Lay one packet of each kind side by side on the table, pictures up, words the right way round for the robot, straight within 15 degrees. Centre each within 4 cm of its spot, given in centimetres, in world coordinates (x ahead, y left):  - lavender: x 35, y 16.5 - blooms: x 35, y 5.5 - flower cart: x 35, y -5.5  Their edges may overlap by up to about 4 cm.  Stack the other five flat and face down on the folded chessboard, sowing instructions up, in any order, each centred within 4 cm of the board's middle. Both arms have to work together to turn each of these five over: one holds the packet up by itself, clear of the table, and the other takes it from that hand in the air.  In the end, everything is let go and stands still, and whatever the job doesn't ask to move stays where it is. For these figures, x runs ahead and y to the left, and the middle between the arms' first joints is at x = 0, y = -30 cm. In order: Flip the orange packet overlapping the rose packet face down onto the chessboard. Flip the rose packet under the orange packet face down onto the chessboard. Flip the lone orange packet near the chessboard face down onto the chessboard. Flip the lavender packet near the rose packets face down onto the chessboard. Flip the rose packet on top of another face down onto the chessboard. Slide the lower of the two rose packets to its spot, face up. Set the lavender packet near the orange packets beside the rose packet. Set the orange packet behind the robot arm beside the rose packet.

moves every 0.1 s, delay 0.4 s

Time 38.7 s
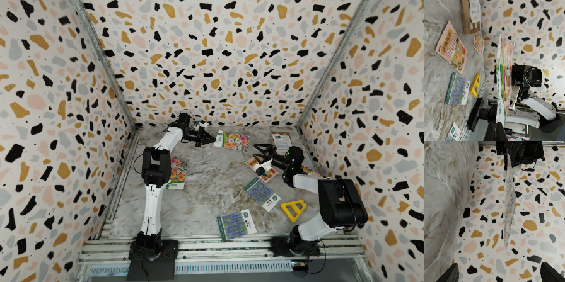C550 R551675387419512558489401505073 L505675402598520494521402500002

R483502521500502498479 L500504500
R493499517501503498468 L500503500
R498496513502503499478 L500502500
R501495510502503499470 L499502500
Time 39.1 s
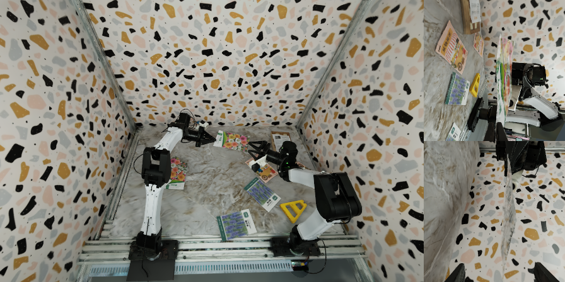C550 R543675392417514554487401505046 L505675402598520494521402501002

R501495509502502499481 L500502500
R500494508502502499495 L500502500
R500494508
R500494508 L500501500500500500520
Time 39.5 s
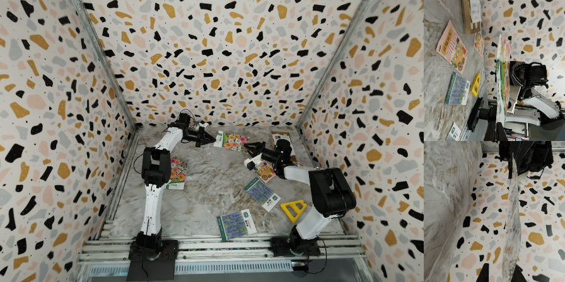C550 R541676394418515555486401506006 L505675402598521494521402501002

R500494508 L500501500500500500520
R500495506 L497500500500500500534
R501498503 L494499501500500500521
R506498499498501501496 L491498501500500500514
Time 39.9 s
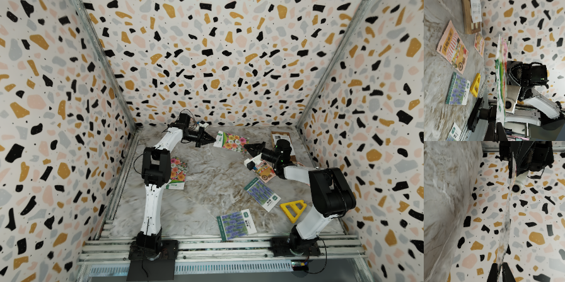C550 R541676395418515555486401505006 L505676402598521494521402501013

R511497496496502503496 L488496502
R521495496487505510496 L486498503501500500507
R529494495478508517496 L483500503501499501505
R538496497466513528496 L493507501500498504500
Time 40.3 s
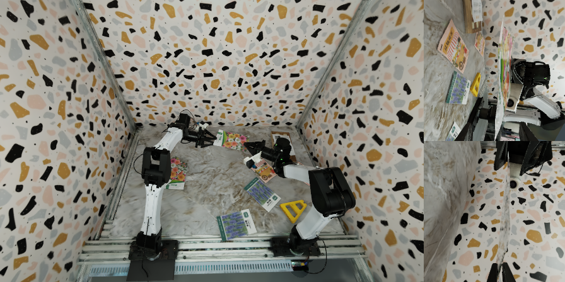C550 R541675396419515556485401505006 L505676401597521493521402502042

R539500497456516537496 L504513500500497506500
R539505500449518545496 L525525499500494510500
R539507502447519550496 L542527499502491512500
R539507503447521554496 L560523501507486513500
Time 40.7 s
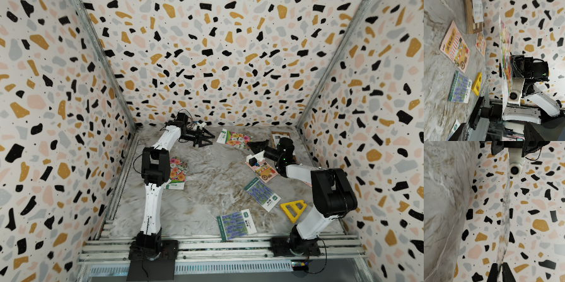C550 R549674397423515562497402521006 L501675402597522494522403501048

R539508504447522557496 L570519508511481512500
R539510506449523559496 L572522512512473509500
R540511508451524560496 L572526516512467506500
R541513509452524562496 L564523517511465502500
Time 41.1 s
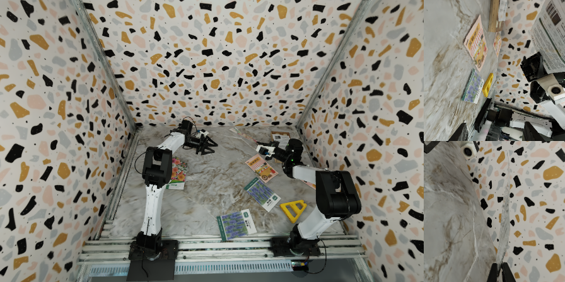C550 R562676400430516570543431559006 L511692397594535495535407512048

R541513508454525563496 L557514521512465497500
R542512509457525564496 L540508524510470494500
R542509510460526565496 L525510523507474494500
R542508511463526567496 L509504522505481495500
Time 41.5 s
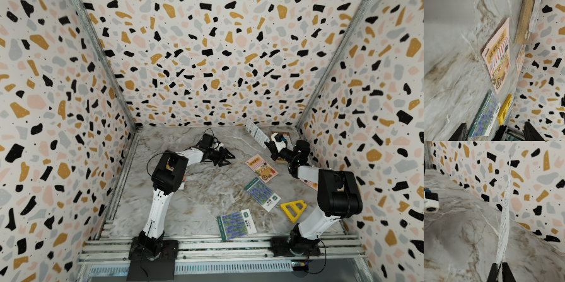C550 R573679403440517578579497562006 L535708390586549513547413516048

R542505512466527567496 L501495521505487495500
R546502515472527564496 L498491518505492496500
R551500517476528561496 L498493513504494497500
R553500517484527549496 L498496510503496498500
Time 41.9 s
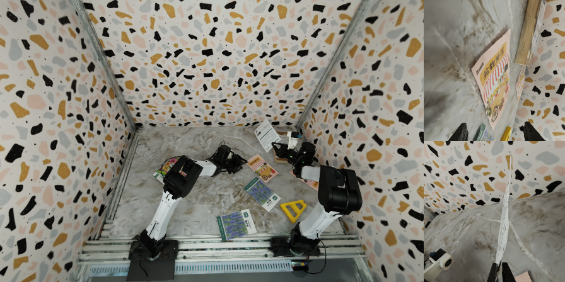C550 R586685406451522584571566525006 L548714391583546533541411521048

R553501516489525539496 L498497509503496498500
R544499514495520525496 L499498507502498499500
R537497512499515515496 L498500505
R524493507502510507496 L498502503
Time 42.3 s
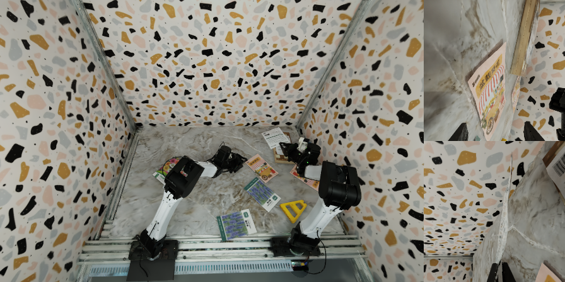C550 R600689411464524590524596484006 L548712394582543538538410521048

R515492504503506503496 L499501502
R509491502504503501496
R507490502504502500496
R507491502504502500496 L501498500
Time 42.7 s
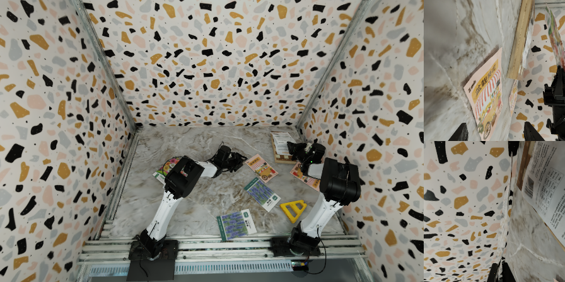C550 R611692415475525593500596474006 L547712395581542540537409520048

R506491501504502499496 L501498500
R506492501504501499496 L501498500
R504494501 L501498500
R502497500 L501498500
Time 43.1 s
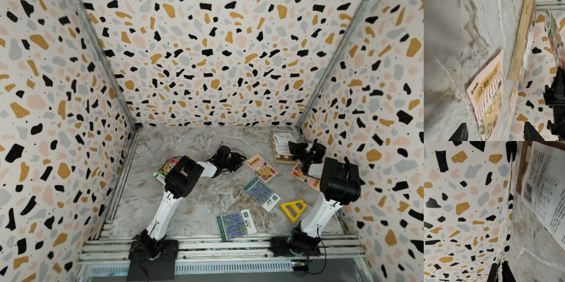C550 R611691415476525594498596474006 L547712396581542540537409520048

hold
hold
R499502500 L501498501
R499502500
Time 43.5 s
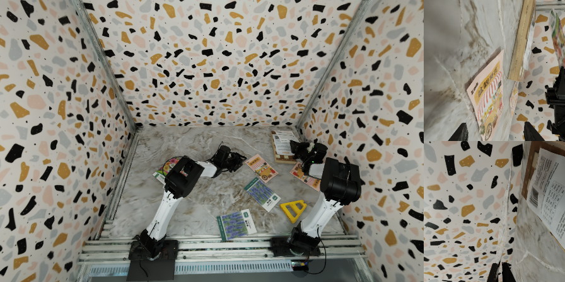C550 R613689415478522595499597477006 L547712396581542540537409520048

hold
hold
hold
hold
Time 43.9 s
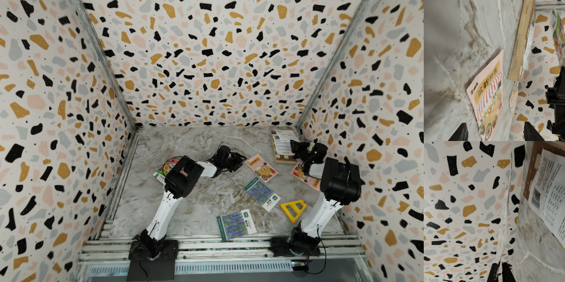C550 R613689415478522595499597477006 L547712396581542540537409520048

R499510500 L501510500
R499520500 L503518501500502500500
R499531499499500500496 L505523502
R499536498498500500496 L506523503
R498534496494500501496 L506516502
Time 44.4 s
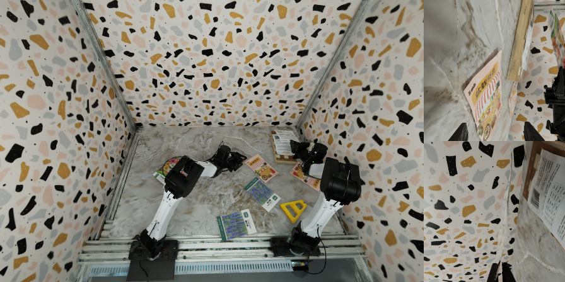C550 R613690416478522595499597477006 L547712396581542540537409520048

R498533495489500501496 L506513502
R497529494485500501496 L507517501
R498529494481500501496 L508521501
R498523493482500501496 L512525502
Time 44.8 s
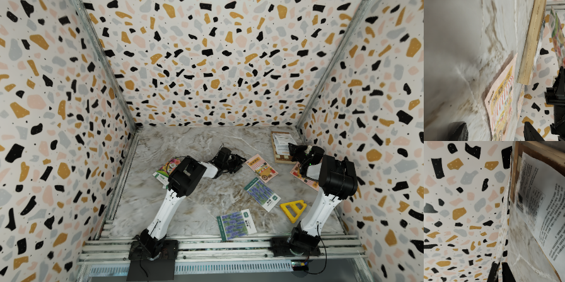C550 R614700416478524594498597474006 L548718397581542540537409520048

R499518492483500500496 L516528501497500503500
R498508493484500500518 L518525500496500504500
R498497498485500500518 L518522498494500505500
R500490489488500500528 L511519495493500506500
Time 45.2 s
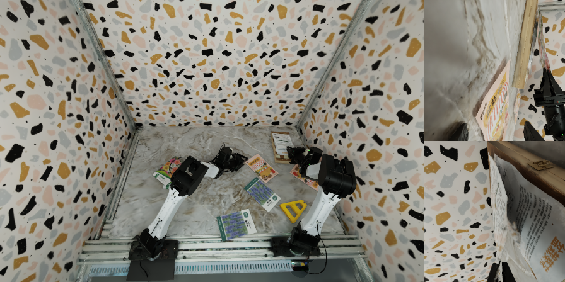C550 R614706416477535591496593463006 L551718401583537541534407516048

R502488479490499499515 L505517494493500506500
R504486463492499499521 L500513493494500505478
R507485453494499499514 L499509493494500504478
R503492460495499500508 L500505493496500503469
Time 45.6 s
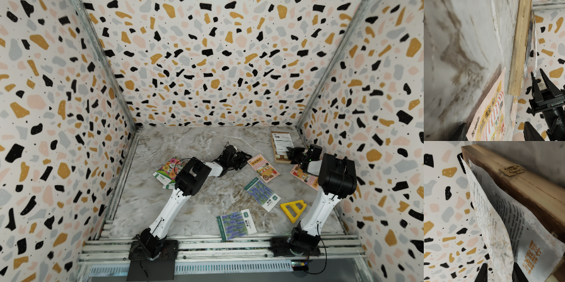C550 R615707416477547585495587451029 L558718404584536541533407514048

R497497474496497501500 L501499495497500501480
R491503487496496501500 L502495496499500500485
R488506489496496501500 L502493496
R490504491497497501500 L496488493
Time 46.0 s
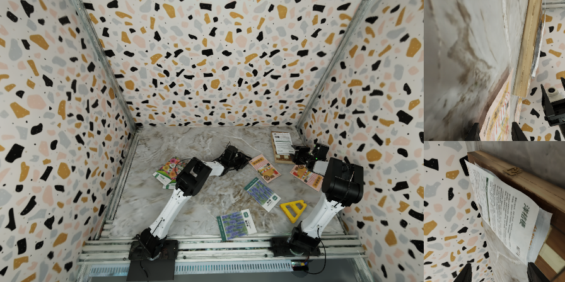C550 R619701407480550584495585448050 L558721403582541540537409518016

R491503492498497501500 L491484490
R491495491499497500500 L480470485
R493486491 L472455484500499499499
R485474489503495499500 L461438488502497497499
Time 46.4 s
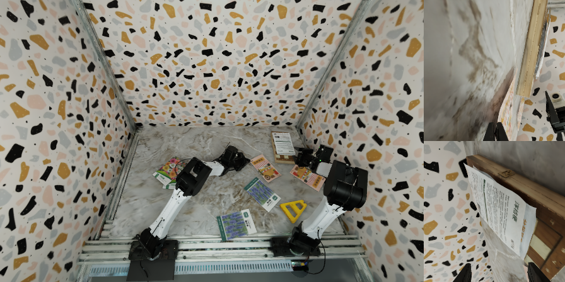C550 R619702405479552583495584446050 L557721402582542539538409519002

R477469487505492500500 L452423496505494494499
R457469482507487500511 L439422504506491491499
R442472480510483501511 L432428506507489489500
R428476478512479501513 L427435507507488488500
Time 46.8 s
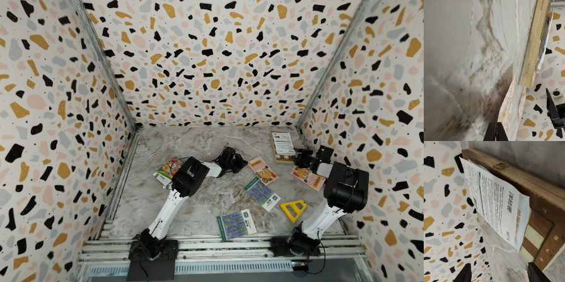C550 R616697402476551583497585447050 L548713397580544540539410522002

R423476480515477501508 L426439506507488488500
R423474482518477502508 L434440505508489488500
R423471483519477502500 L442442503509491488500
R424468484520478504500 L459452500508494490500
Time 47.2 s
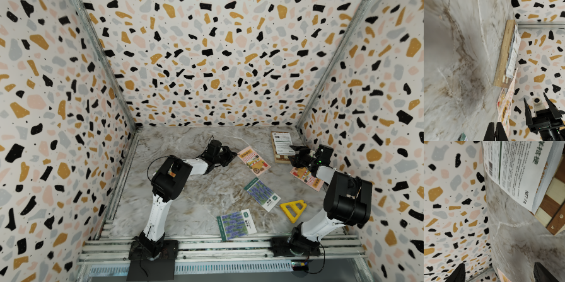C550 R601690395464545582504588453065 L528696399577538552531407521002

R425466484520478505500 L472464496506497492500
R433467485519481507500 L487476494503500494500
R440469487517484507500 L496484492502501495500
R457473491514489507500 L500486492502502496500
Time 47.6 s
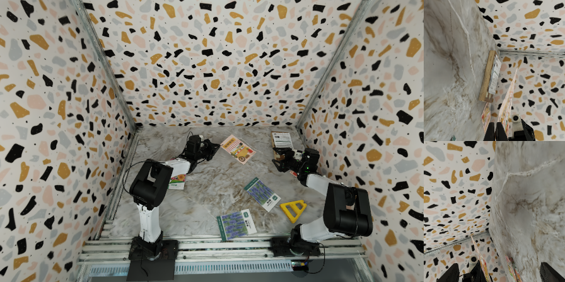C550 R574685388442533574513594468072 L506682403571528565521404519002

R470478495511493506500 L501487492502502496500
R487486500507497504500 L500486492502502496500
R495493502504500503500 L501486492503502497500
R499498503 L501487494503501497500
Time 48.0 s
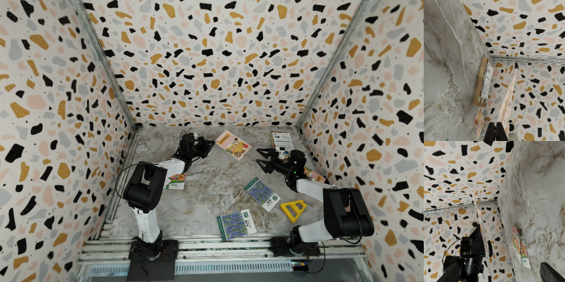C550 R552677382424518563512598487072 L503679403570526566518403518002

R499500503 L501489496503501498500
R499502503 L500495499
R500502503
R501503502 L500502500
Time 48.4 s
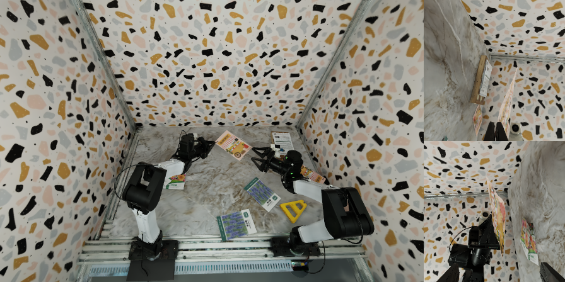C550 R550674381423513562511599492072 L503677402572523566516403516002

R501501502 L500503500
L500502500
L499502500
hold
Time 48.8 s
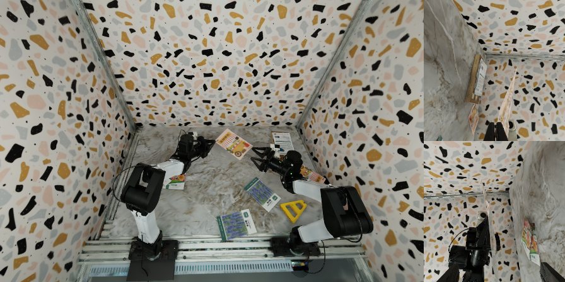C550 R549674381423512562509599492072 L503675402572521566515402515002

hold
hold
hold
R491499502502502497500
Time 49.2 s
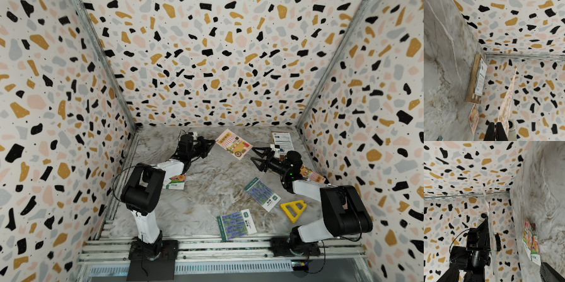C550 R549674381423512563509599492072 L503676401572521566515402515002

R483499503505505494500
R477500509505505494489
R480500516505506495489
R487499521504506496473
R490494522505505497479
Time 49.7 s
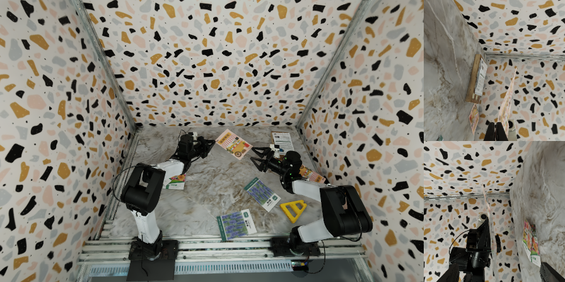C550 R546675381423513563510599493072 L503676401572521566515402515002

R495488517506504498467
R498488512506503499478
R500490508505502499470
R500491506504501499481
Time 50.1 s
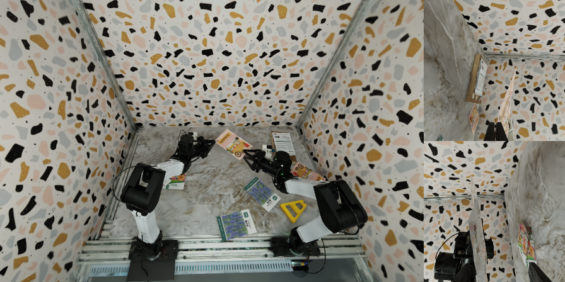C550 R539678384426516565514599492041 L503676401572521566515402515002

R499491506504500499495
R499491506504500499500
R500492505504500499500 L501501500499500500520
R501494504503501499500 L501502499499500500520
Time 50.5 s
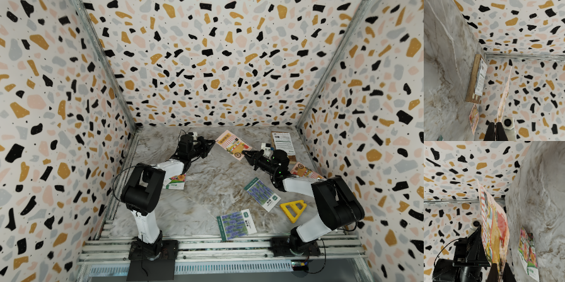C550 R539677386427515567515599493006 L503676401572521566515402515001

R502497502 L500501497499500500534
L497500495499500500521
R505498497501500499496 L493499489499501500515
R510497495503500498496 L490497485500502500505
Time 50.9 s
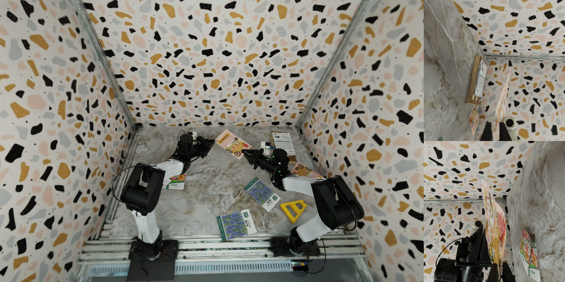C550 R539675387428514568515599496006 L502676402572522566515402515025

R519497494510501490496 L487501470500506501507
R528496494517502483496 L486506457500510502505
R535502497526504471496 L489518438499516503500
R538510501532505461496 L495525426499522504500
